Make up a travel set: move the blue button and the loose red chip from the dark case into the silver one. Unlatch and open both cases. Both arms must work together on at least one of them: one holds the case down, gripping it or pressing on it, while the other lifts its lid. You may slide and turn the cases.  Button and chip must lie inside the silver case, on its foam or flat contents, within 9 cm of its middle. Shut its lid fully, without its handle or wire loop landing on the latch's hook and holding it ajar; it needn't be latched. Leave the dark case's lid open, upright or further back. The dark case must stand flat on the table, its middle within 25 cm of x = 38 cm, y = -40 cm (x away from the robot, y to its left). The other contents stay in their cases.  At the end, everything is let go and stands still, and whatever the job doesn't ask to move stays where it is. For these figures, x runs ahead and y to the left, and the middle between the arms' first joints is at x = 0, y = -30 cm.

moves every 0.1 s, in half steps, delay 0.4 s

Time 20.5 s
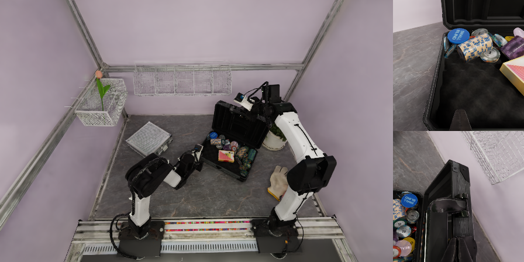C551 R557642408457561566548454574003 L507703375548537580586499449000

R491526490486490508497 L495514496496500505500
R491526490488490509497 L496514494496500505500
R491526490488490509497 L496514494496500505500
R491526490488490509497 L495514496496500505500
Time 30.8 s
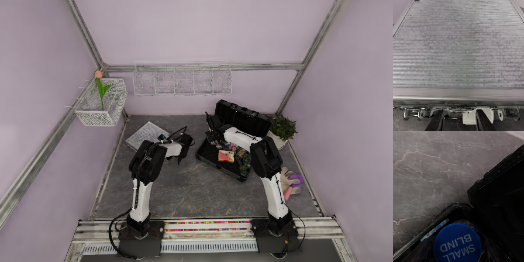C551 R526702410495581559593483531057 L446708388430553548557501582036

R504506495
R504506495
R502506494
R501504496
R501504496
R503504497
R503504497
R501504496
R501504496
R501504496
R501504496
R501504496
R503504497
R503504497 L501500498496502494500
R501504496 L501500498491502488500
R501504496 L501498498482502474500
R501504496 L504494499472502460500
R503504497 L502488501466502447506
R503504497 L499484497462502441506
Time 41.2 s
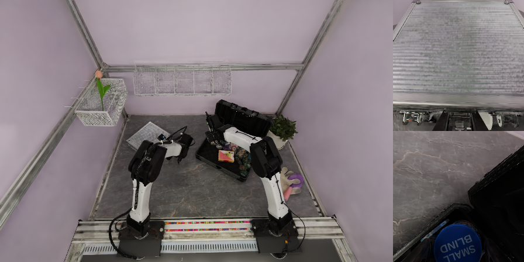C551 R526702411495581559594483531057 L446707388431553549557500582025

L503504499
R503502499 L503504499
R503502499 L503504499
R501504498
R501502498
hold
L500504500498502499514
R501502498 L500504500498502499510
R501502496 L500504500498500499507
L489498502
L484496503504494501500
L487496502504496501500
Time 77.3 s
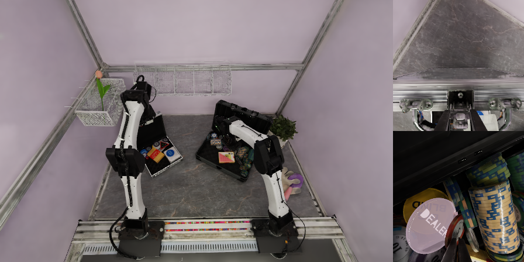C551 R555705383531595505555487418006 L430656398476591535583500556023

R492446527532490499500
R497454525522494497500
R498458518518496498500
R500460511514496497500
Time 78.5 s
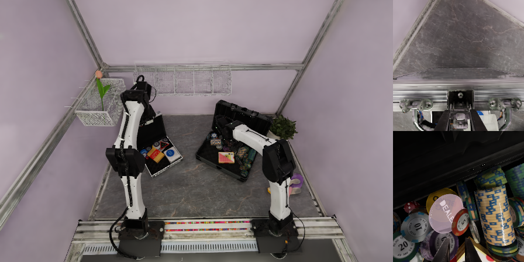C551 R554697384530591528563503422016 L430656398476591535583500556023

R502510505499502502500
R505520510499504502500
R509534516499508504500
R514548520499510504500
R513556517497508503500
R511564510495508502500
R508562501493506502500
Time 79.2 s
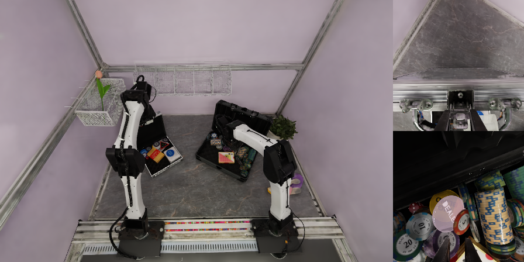C551 R554696385530591530563504422016 L430656398476591535583500556023

R505554498493504502500
R504546499495504502500
R504540499493504502500
R505540498493504502500
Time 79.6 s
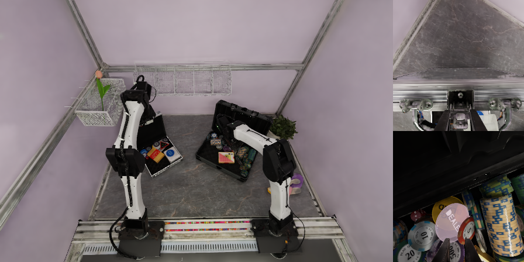C551 R555699387530590531562506421016 L430656398476591535583500556023

R506540496493504502500
R507540492493504502494
R506536489493504502494
R503528491493504502495
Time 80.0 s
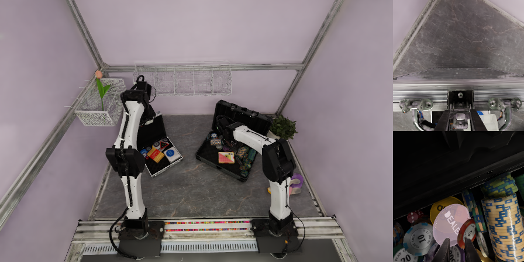C551 R555700387530590531561507421016 L430656398476591535583500556023

R503522491495504502500
R503520491495504502500
R505520487495504502500
R502516488495504502490
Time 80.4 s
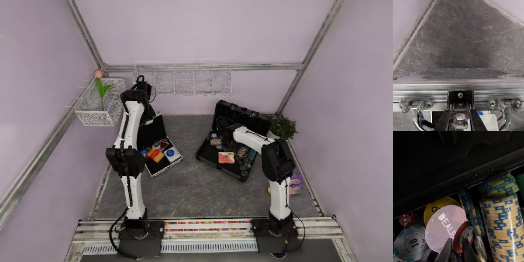C551 R555703387531590530561505421011 L430656398476591535583500556023

R505514487495504502490
R507514481494502500500
R507514481492502499500
R507510481492502499500
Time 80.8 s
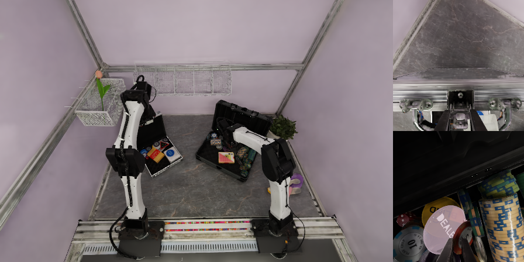C551 R555703387530590531561506421005 L430656398476591535583500556023

R506506483492502499500
R504496484492502499500
R501486485492502499500
R495470485494502500500
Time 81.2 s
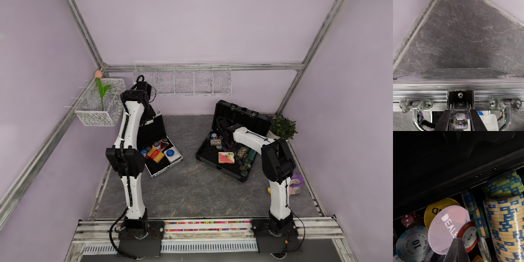C551 R555703387530590532561508421000 L430656398476591535583500556023

R486458491497502503500
R476440489504500506500
R464424482509498510500
R465426479511498510500
R470428483511498510500
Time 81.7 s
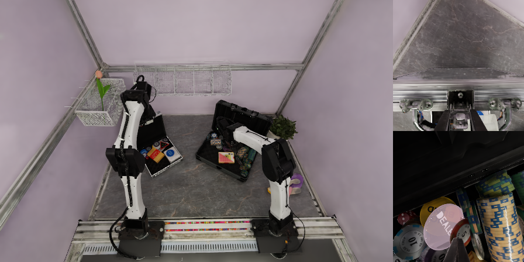C551 R555701386531591529561505421000 L430656398476591535583500556023

R484450492508500507500
R491470495504502506500
R495482496502502505500
R494484498502502505500
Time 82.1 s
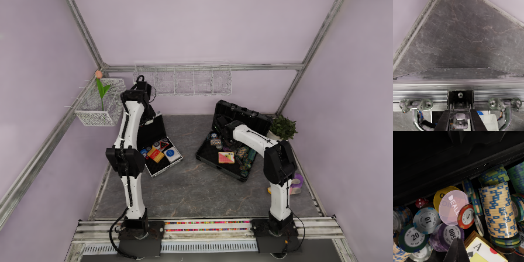C551 R551694384528590532563508422000 L430656398476591535583500556023

R494484498502502505500
R494484498502502505500
R494484500504502506500
R494484500505502504500
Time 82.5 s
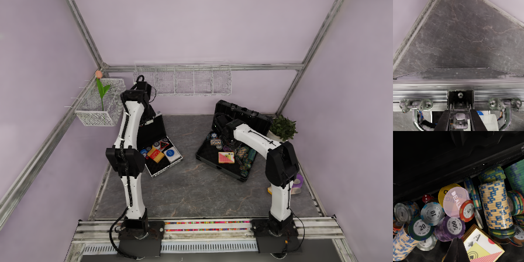C551 R550691384527590533563510423000 L430656398476591535583500556023

R494490500
R496496501
hold
hold
hold
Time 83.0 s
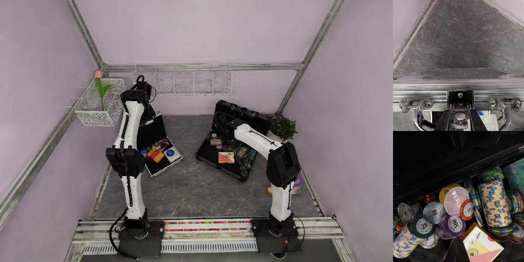C551 R550689383527590535562512422000 L430656398476591535583500556023

R504506506498498499500
R507510509497498497500
R518522521496498494500
R525532530493496489500
R535546538490496486500
R540560542487496483500
R537564537488494481500
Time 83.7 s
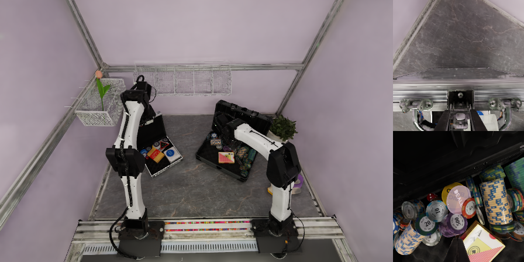C551 R549688384526590536562513422000 L430656398476591535583500556023

R533560533490494481500
R525552526493496485500
R520548522496496488500
R517548517497498490500
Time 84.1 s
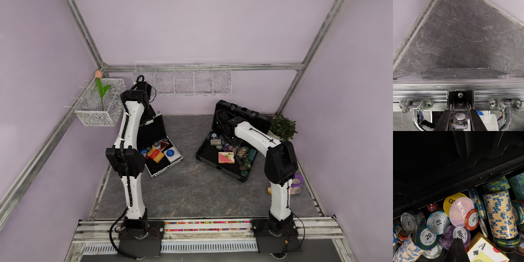C551 R553691388528590533562510422000 L430656398476591535583500556023

R515548516497498490500
R517554511495500490500
R518558509493500489500
R521556506491500488500
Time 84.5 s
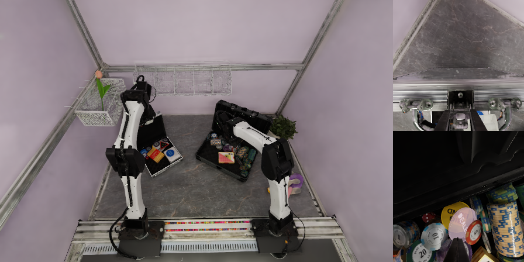C551 R554695391530590532564506423000 L430656398476591535583500556023

R522552504491500488500
R523548502491500488500
R522544499493500489500
R522542499493500489500
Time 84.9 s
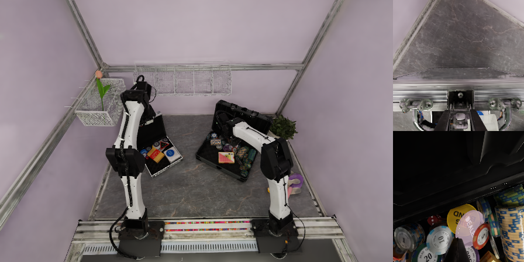C551 R553696393529589534564508424000 L430656398476591535583500556023

R522542497491500488500
R518530496493500491500
R515514493492500493500
R506490483495500496514
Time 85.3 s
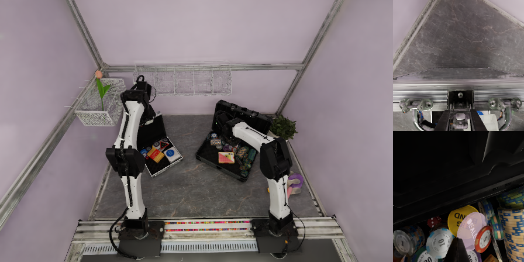C551 R553698393529589534564508424000 L430656398476591535583500556023

R497468478498500499506
R488460464497498503510
R484452451500500506500
R479450452501500509510
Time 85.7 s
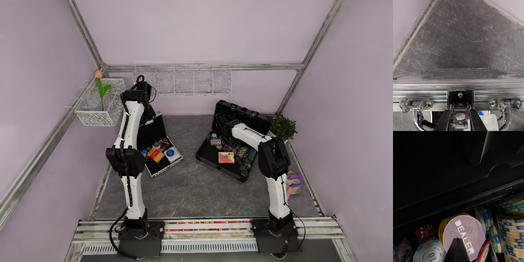C551 R556702393533589531564503423001 L430656398476591535583500556023

R476450455502500511505
R480458473504502512500
R484470479503502510500
R486476486503502510500
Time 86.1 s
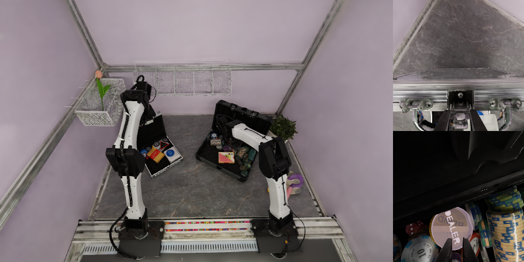C551 R556701390534590528565500424013 L430656398476591535583500556023

R486476486503500510500
R485474488503500510500
R485474488503500510500
R486474493504500508500
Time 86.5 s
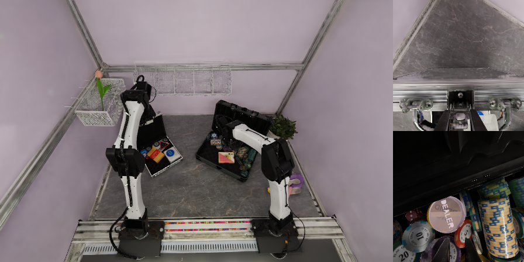C551 R555698387533590529565501424016 L430656398476591535583500556023

R489482494
R495494496
hold
hold
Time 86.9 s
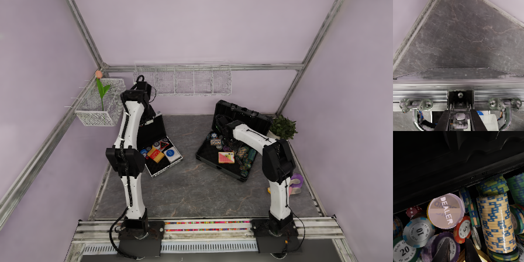C551 R554697386531590529564503424016 L430656399476591535583500556023

hold
hold
R502510505
R505518510498496499500
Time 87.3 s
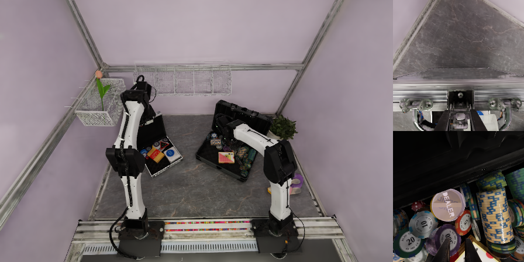C551 R553695385529591530564504424016 L430656399476591535583500556023

R510534514497492497500
R515552518495488496500
R512558513493488495500
R512558513495492496500
R509552512495496496500
R507550509495496496500
R508542507495498496500
R509538503495498496500
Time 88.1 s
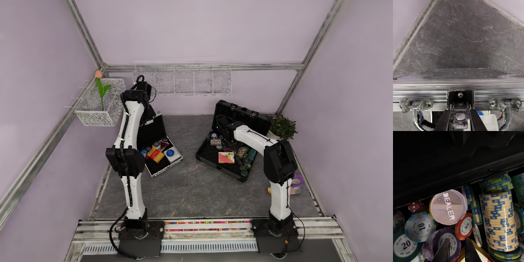C551 R554698386528591530567504426016 L430656399476591535583500556023

R509534503495498496500
R509534503493498495500
R509532503493498495500
R509532503495498496500
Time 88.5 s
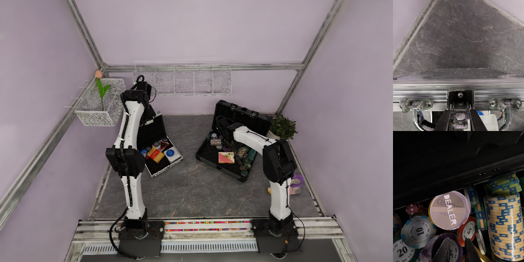C551 R554701386528591531568504427016 L430656399476591535583500556023

R508526503
R506516502
R499508502
R497506501
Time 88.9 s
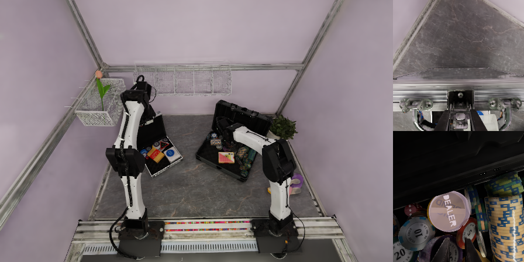C551 R554702387528591531568503427016 L430656399476591535583500556023

R497506501
R497506501
R497506501
R497506501
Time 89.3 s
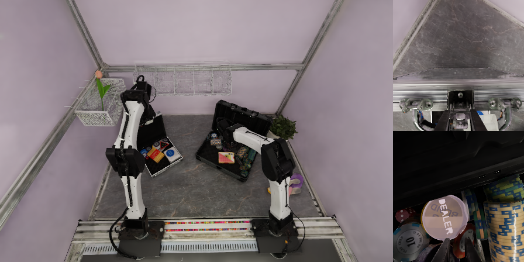C551 R555704387529591530569501427016 L430656399476591535583500556023

R497506501
R498506499
R496506499
R498506499
R498506499
R498506499
R499508497
R499508496499500502495
R500510494499502502495
R502510490497500501494
R504510484
R507510481
R507508481
R508508479494502500492
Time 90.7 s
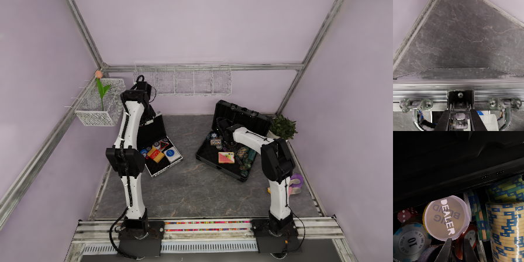C551 R555704387529590531569502428011 L430656399476591535583500556023

R508506479494502500492
R508506479494502500494
R506506479494502500495
R505502481494502500495
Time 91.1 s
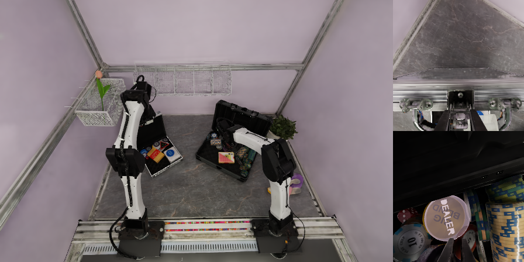C551 R555704387529590532569503428007 L430656399476591535583500556023

R505500481492502499495
R502490484492502499495
R499480485492500499495
R493462485493500502495
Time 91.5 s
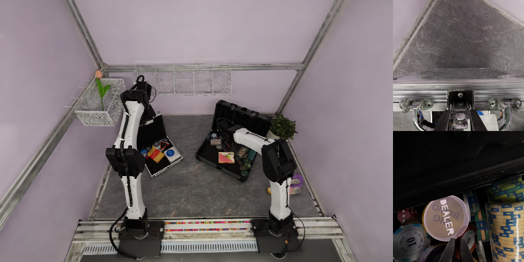C551 R555704387529590532569504428006 L430656399476591535583500556023

R488448485497500503495
R479422482502498505495
R470402476511498506495
R468398476512498507495
R475394480516498508495
R487406489514500507495
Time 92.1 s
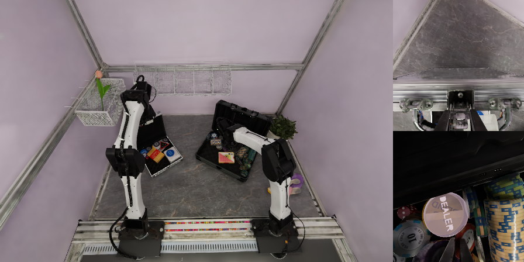C551 R554703386528591530569502428005 L430656399476591535583500556023

R498420493512504507495
R502432494509504503495
R502436494509504503495
R502436494509502503495
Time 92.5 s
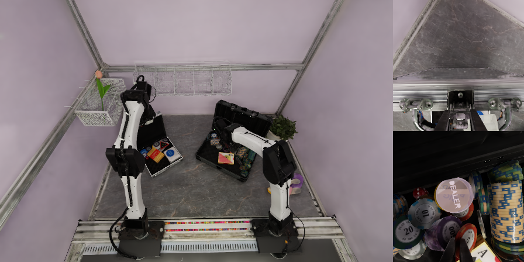C551 R549698384526591532572504430005 L430656399476591535583500556023

R502438494509502503495
R501442496509502503495
R501456498509502503495
R503480499
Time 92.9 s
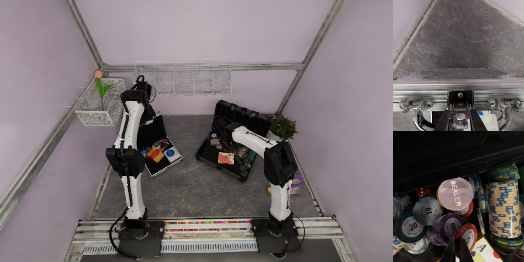C551 R549696384526591532571504430005 L430656399476591535583500556023

R504500499
R504508499
R504508499
R502508501
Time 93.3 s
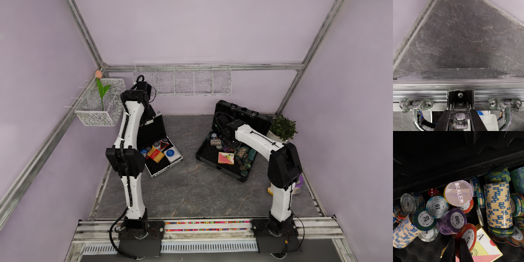C551 R549688383523590536571510430005 L430656399476591535583500556023

R502508501
R502508501
R500510500
R500510500
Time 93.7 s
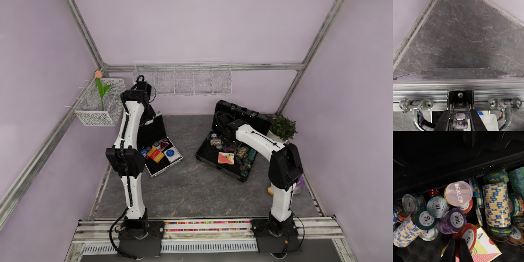C551 R549688383524590537570510430005 L430656399476591535583500556023

R500510500
R500508500
R500508500
R500506500
R500506500
R500504500
R500504500
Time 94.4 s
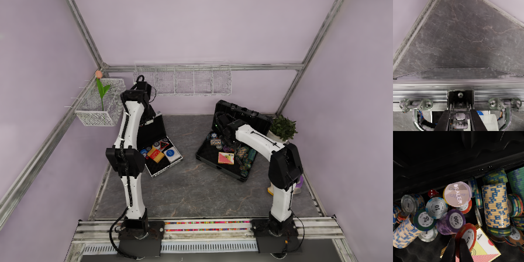C551 R549688383524590537570510430005 L430656399476591535583500556023

R486504497499492497495
R474502495501486496496
R436498487505466493496
R406494483508448490496
R374488477514428486496
R355484477516416485496
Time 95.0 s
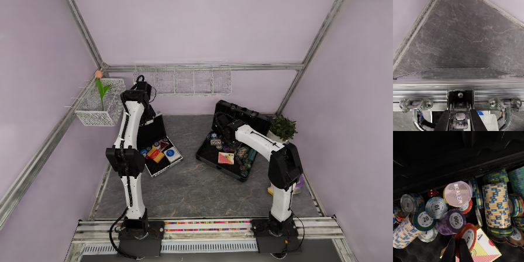C551 R549688383524590537571510430005 L430656399476591535583500556023

R348482478519408483496
R344480483521406482496
R344486485521406482496
R339488486521404482496
